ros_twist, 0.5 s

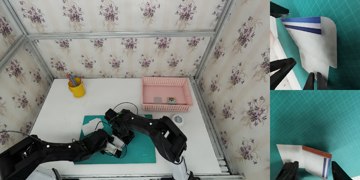R 231 -12 39, 2 3 -100, -60 -80 -4, 56. L 238 58 18, 55 -42 -72, -57 44 -69, 3. Camera -115 -77 881, 64 0 -76, -1 -100 0

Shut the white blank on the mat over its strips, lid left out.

right_twist: {linear: {x: 0.028, y: 0.037, z: 0.018}, angular: {x: 0.00, y: 0.00, z: -0.01}}
right_gripper: {position: 0.056}
left_twist: {linear: {x: 0.004, y: 0.002, z: 0.001}, angular: {x: -0.01, y: -0.03, z: 0.02}}
left_gripper: {position: 0.003}
